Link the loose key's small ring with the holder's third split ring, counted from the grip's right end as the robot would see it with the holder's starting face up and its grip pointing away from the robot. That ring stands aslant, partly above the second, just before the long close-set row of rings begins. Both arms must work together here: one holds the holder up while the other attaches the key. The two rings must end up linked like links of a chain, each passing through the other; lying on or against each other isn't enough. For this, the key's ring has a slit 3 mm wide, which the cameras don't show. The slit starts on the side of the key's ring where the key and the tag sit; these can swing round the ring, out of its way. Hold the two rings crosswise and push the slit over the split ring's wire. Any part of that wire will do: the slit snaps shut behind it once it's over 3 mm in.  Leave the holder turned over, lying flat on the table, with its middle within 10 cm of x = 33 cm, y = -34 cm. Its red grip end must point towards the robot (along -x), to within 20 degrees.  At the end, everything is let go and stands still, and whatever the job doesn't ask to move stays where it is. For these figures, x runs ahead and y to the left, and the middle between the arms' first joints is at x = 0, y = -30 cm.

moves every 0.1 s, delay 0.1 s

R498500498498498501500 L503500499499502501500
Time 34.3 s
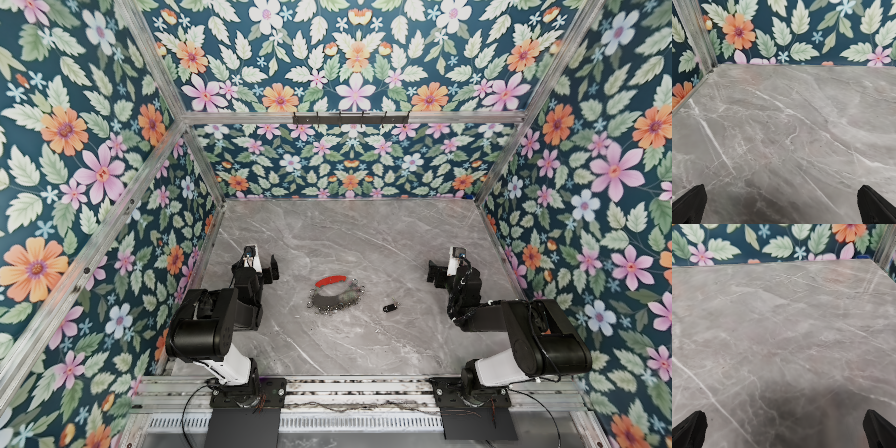C551 R589707373506540591600500493095 L430702377490527596600503509095

R495500496496496502500 L506500499497505501500
R489499492492492504488 L514498497494510503494
R483497489489488506487 L522495496492516505494
R479497487485485508483 L528493496490521507491
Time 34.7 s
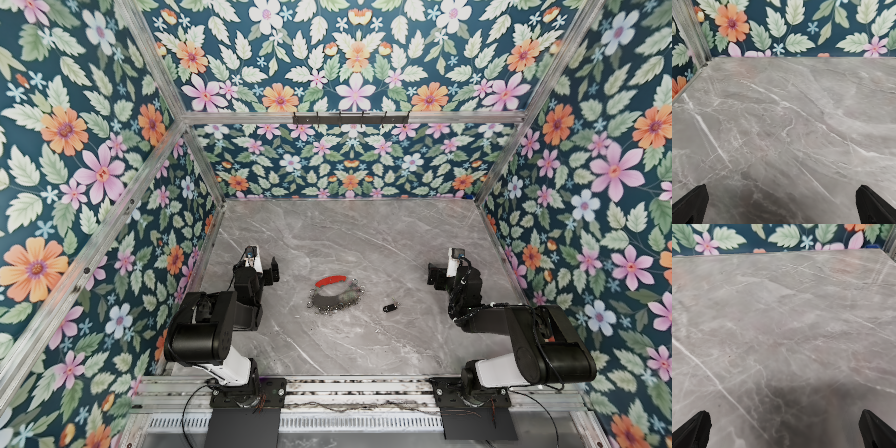C551 R587707370502545589600502497086 L432703376494531595600504505091

R476498486482483510489 L531495497488523508494
R474502483480481510484 L534498497486525508492
R473506479478480510489 L535500495485526508495
R472507476477479510485 L536502493484526508492
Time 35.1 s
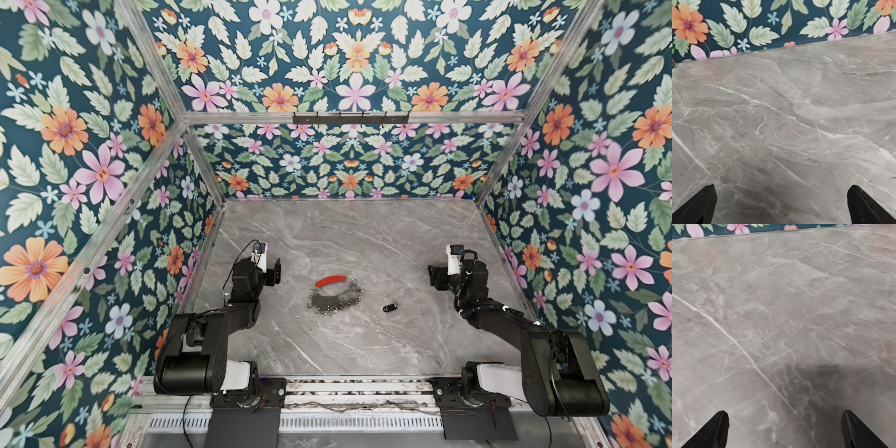C551 R582705367485557581599511510065 L439701375510541591598510485081

R471504476478479511490 L536501491484526508494
R471501476479479511484 L536500490484527508492
R471500475479479511489 L536499489485527508494
R472502474478479511484 L535498488485527508492
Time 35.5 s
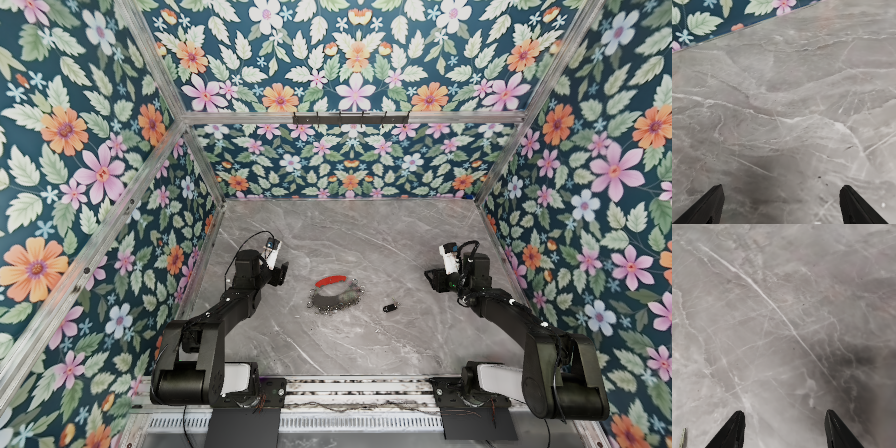C551 R574705361464570562593525526043 L449701373528556578590513458070

R473503473477479511490 L535499487485527508494
R474503472478479512485 L534501486484526508492
R475502472478480512490 L533505485483526508495
R473503471478480512486 L531507484483526507492
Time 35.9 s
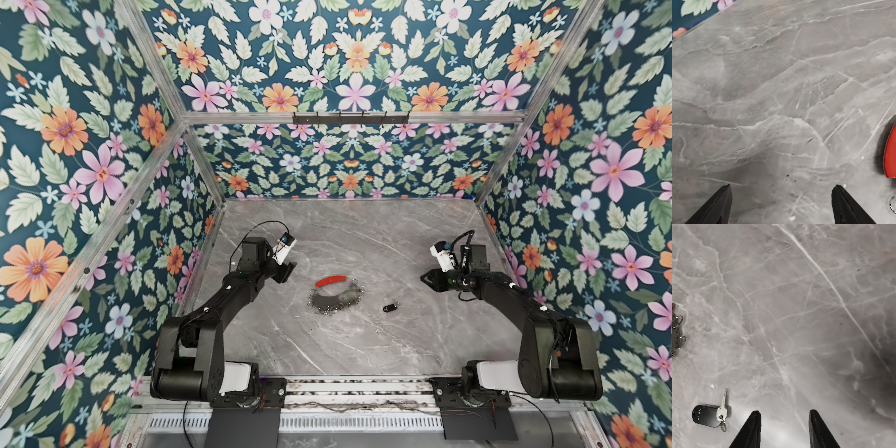C551 R568706357450576542586537534026 L458699372538566564578514439062

R472503470479480512491 L529507484483526507494
R468509466480481512495 L532509482483526507494
R463514462482482512500 L536511481484526506500
R465516465484485511500 L540519479484524506500
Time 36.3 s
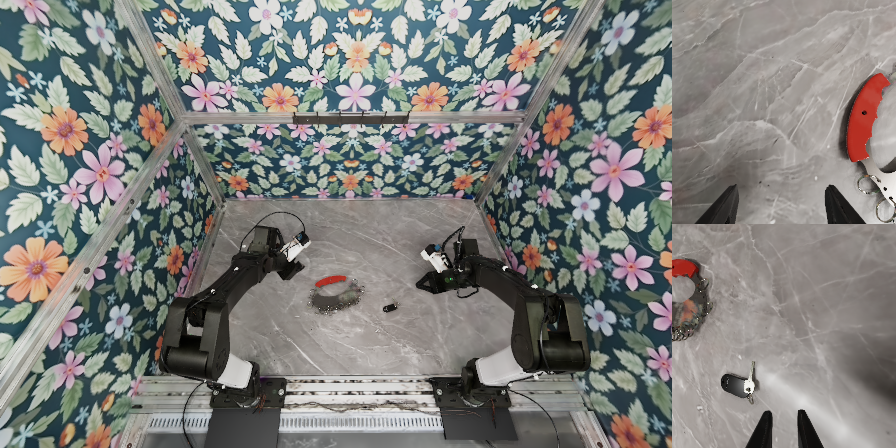C551 R561710350438577516575552540015 L468701369546579541558509419053

R471515470487488510500 L541526479485521505500
R480512476489492508500 L535527481488517504500
R485509479491494507500 L528523485490514503500
R489503485494496506500 L518514492494509502500
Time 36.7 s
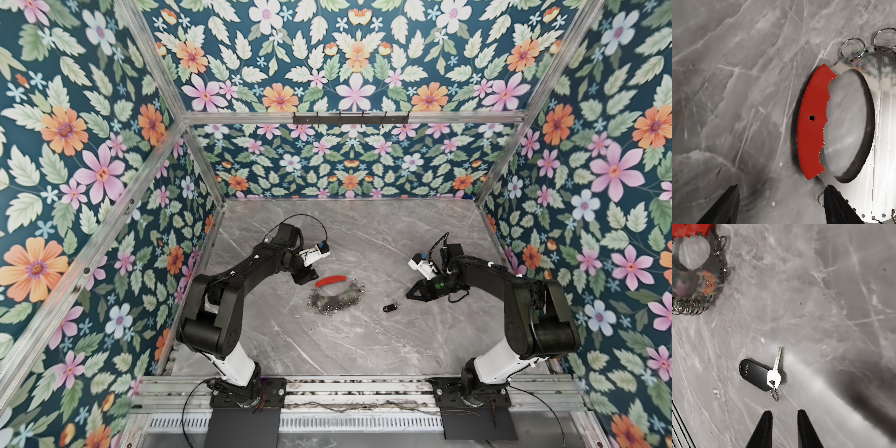C551 R555715345434575505569559541015 L478709364547585523542501409053

R492501488495497505500 L514507497496507501500
R493500489495497505500 L509502497497505500500
R494500489495497504500 L506499498498503500500
R494500489496497504500 L504498497498502499500
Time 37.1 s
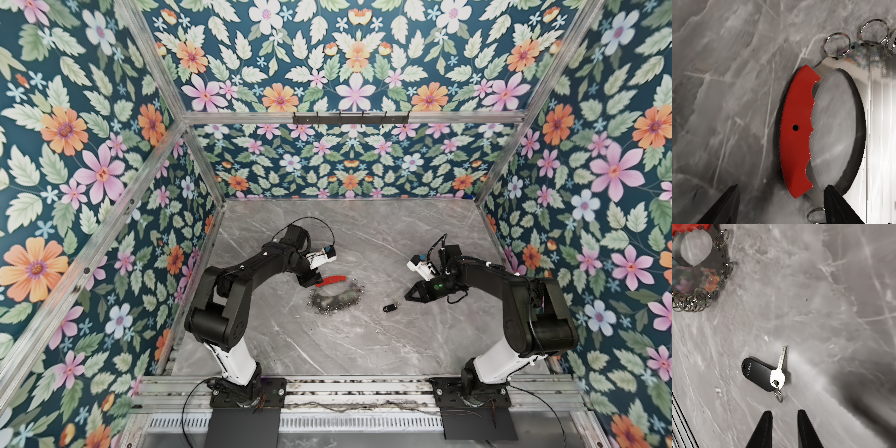C551 R554715344433574503568560541015 L481712363547587518537499407053

R494499490496498504500 L504498497498502499500
R495499490496498504500 L504498497498502499500
R496500491496498503500 L504498497498502499500
R498501493496499501500 L503499498
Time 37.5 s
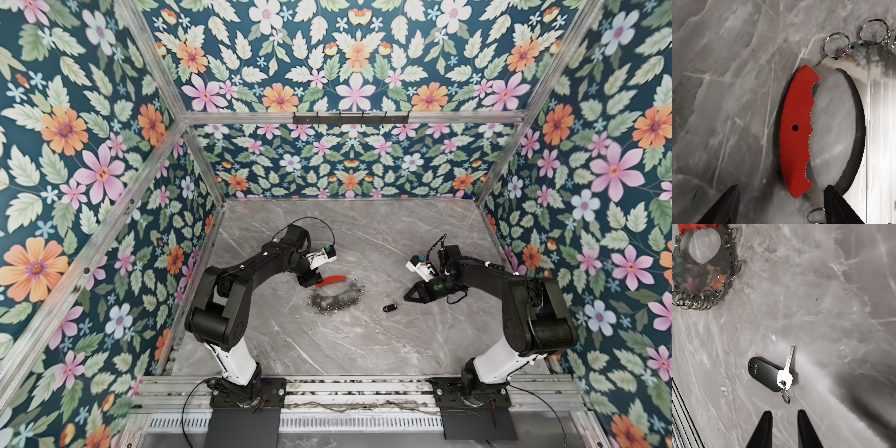C551 R553715343430572500565563542015 L482712363546587518537499407053

R499501495 L503499498
L502501498
L501501498
hold
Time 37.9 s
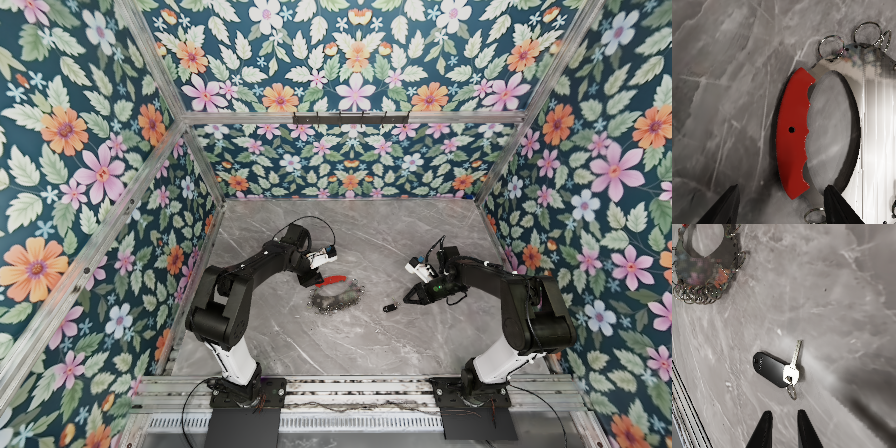C551 R553715342430572499565564541015 L482712363547587516536498407053

hold
hold
hold
R498505500 L507510501
R496508499 L513518501
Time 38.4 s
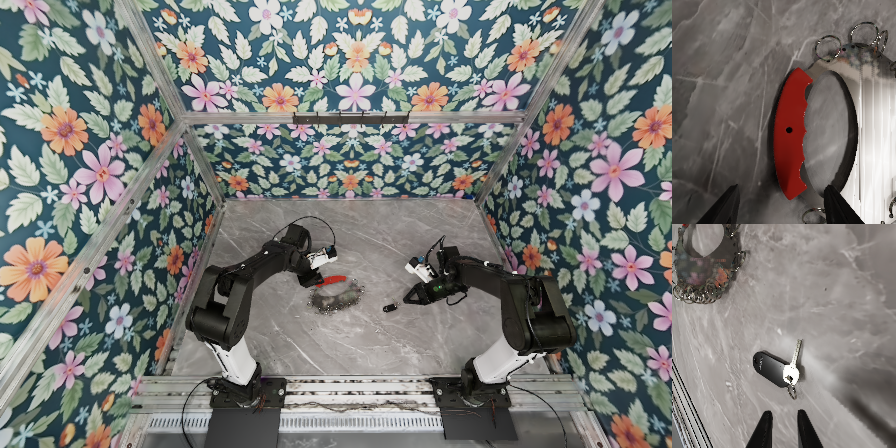C551 R553715341430572498565564541015 L483712363548587515535497406053

R497509499 L513519502
R497509503 L510519503
R497508505 L506518503
R497508505 L506519502501498501500
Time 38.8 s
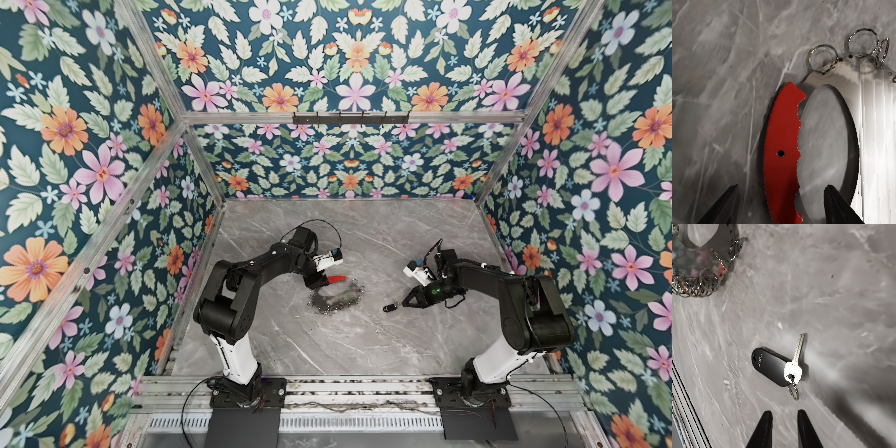C551 R551718340430571497564565541015 L488716363549586514533497406053

R497507505 L504519500
R498506506 L502517501501498502500
R497506506 L500516501501497502500
R497506505 L499515502501497502500
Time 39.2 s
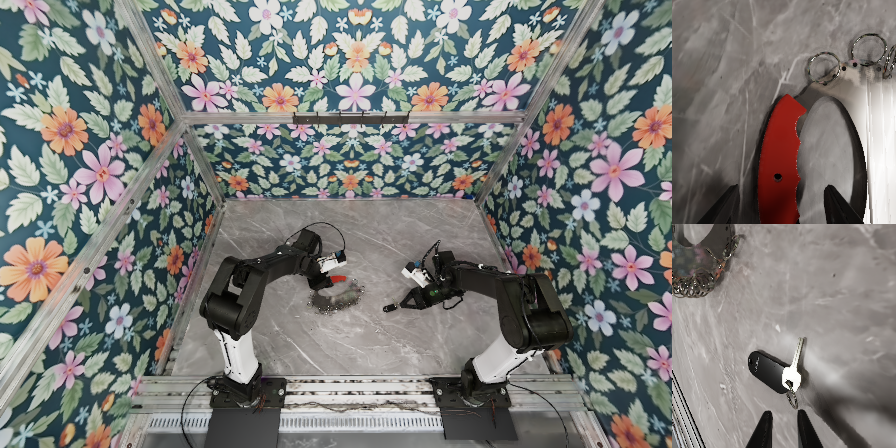C551 R550719339430571497564565541015 L490719364550586514532497405053

R498505505 L498514501501497502500
R497506505 L496512500500497502500
R496506506 L495509499500497503500
R497506505 L495508499500497503500
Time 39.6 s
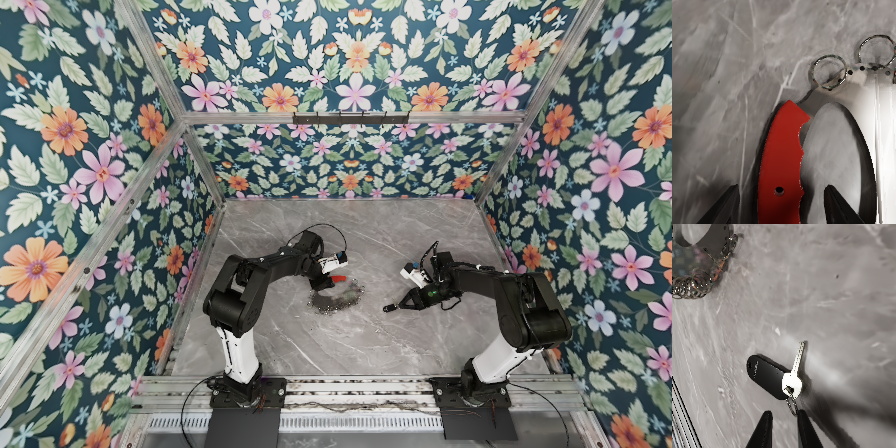C551 R549720339430571497564565541015 L491721364550585514532497405053

R499504506 L495508498500497503500
R501503506502502499500 L495508499500497502500
R501502506502502499500 L495507498500497502500
R501502505 L496504499
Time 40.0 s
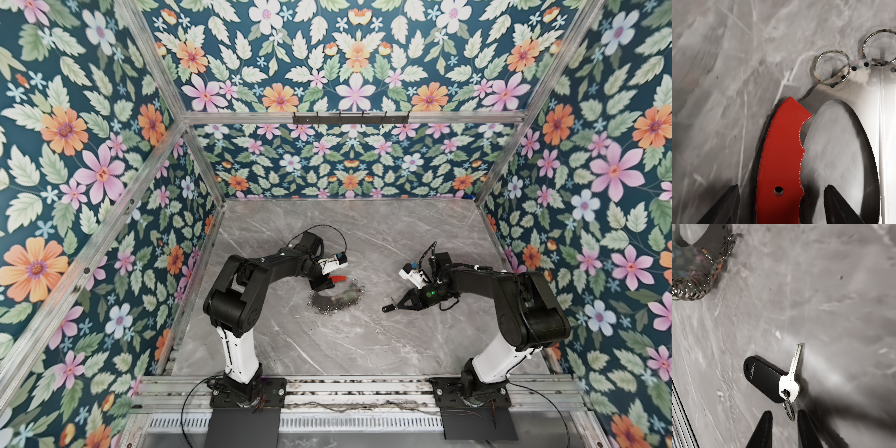C551 R548721339430571497564565540015 L491723364548586515534497406053

R501502506 L498502501
R501501505
R501502504
R501502502
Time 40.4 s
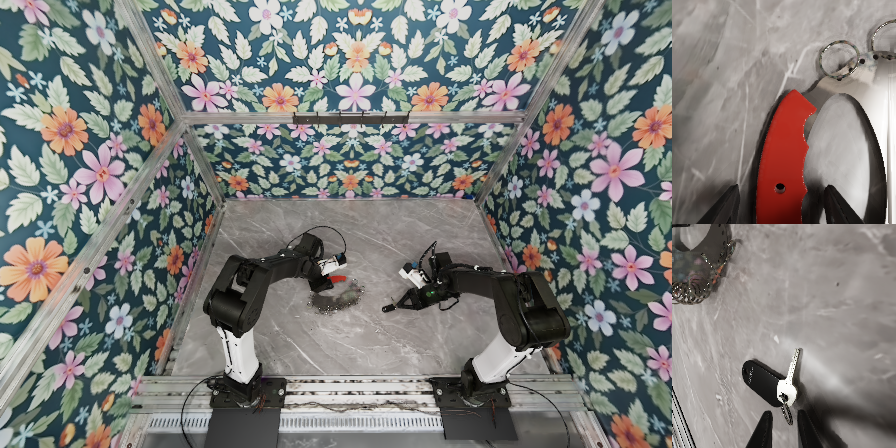C551 R548721340430571499565565541015 L490723364547587516535498406053

R501502501
hold
hold
hold
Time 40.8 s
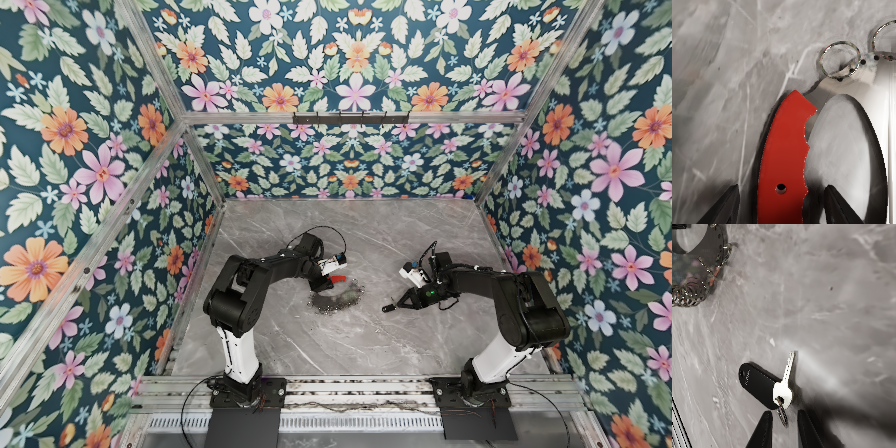C551 R549721341430572499565564541015 L490723364547587516535498406053

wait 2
R499500499
R497499499
R497499499
R498499500
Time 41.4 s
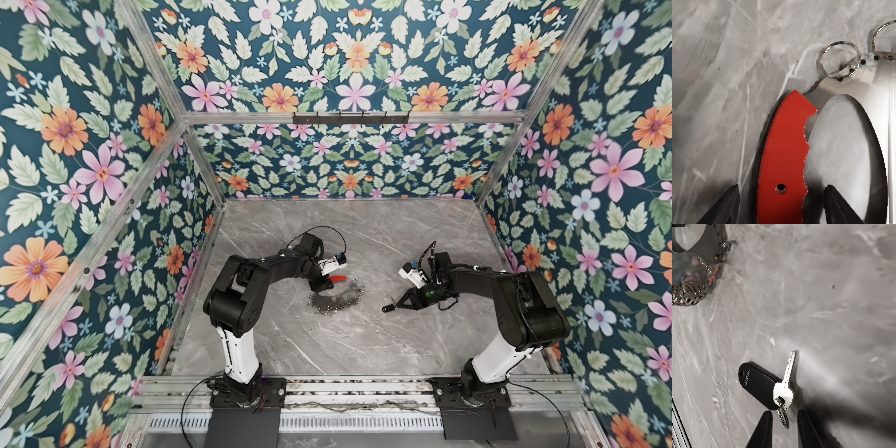C551 R548721340430572498565564541015 L490723364547587516535498406053

hold
hold
hold
R500499501501500500485 L500500499500500500460
